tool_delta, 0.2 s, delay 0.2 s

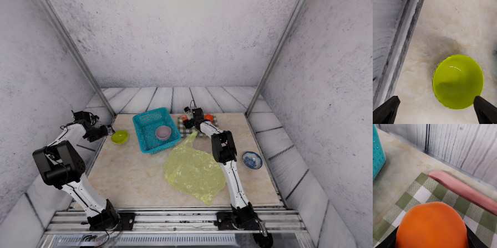R 0 754 690, -47 61 64, 81 0 59, 64. L -535 689 516, 0 87 49, 94 -17 30, 94. Camera 804, -1 75 66, 100 1 0

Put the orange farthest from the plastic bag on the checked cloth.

R500500500500500500531 L500500500500500500442
